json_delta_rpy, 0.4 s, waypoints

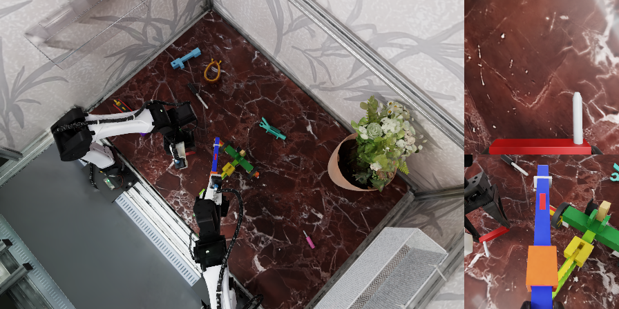R 207 -34 189, 54 57 -62, 63 -76 -15, 14. L 234 147 60, -5 -41 -91, -85 50 -18, 61. Camera 179 -152 1166, 15 15 -98, 71 -70 0

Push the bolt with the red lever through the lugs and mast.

{"right": {"position": {"x": -4.4, "y": 5.7, "z": -9.5}, "rotation": {"roll": -5.1, "pitch": -5.6, "yaw": -26.0}, "grip": 0.00}, "left": {"position": {"x": 49.7, "y": 11.6, "z": 24.9}, "rotation": {"roll": -3.5, "pitch": -21.7, "yaw": 6.0}, "grip": 0.22}}
